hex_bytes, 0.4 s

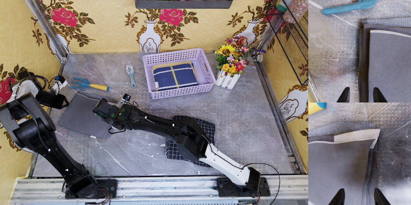R -201 792 388, -33 82 46, 83 49 -27, 41. L -452 787 463, 18 93 31, 95 -8 -30, 32. Camera 839, -1 86 51, 100 1 0

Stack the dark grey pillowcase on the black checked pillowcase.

7B187D8D48008008008A37B57EF8E7800800800A49
